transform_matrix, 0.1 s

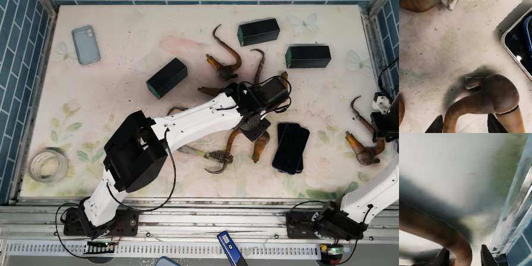R 248 -504 20, -28 -10 -96, -1 -99 11, 33. L 269 -108 66, 18 -21 -96, -71 -71 2, 46. Camera -30 22 843, 34 2 -94, 1 -100 -1
right matrix: 0.961 -0.011 -0.278 0.248 -0.041 -0.994 -0.102 -0.504 -0.275 0.109 -0.955 0.020; gripper: 0.033
left matrix: 0.684 -0.706 0.182 0.269 -0.675 -0.708 -0.209 -0.108 0.277 0.020 -0.961 0.066; gripper: 0.046

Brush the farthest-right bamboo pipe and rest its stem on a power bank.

right matrix: 0.958 -0.019 -0.285 0.243 -0.047 -0.994 -0.094 -0.502 -0.282 0.104 -0.954 0.015; gripper: 0.032
left matrix: 0.400 -0.916 0.005 0.258 -0.832 -0.366 -0.416 -0.067 0.383 0.163 -0.909 0.075; gripper: 0.044
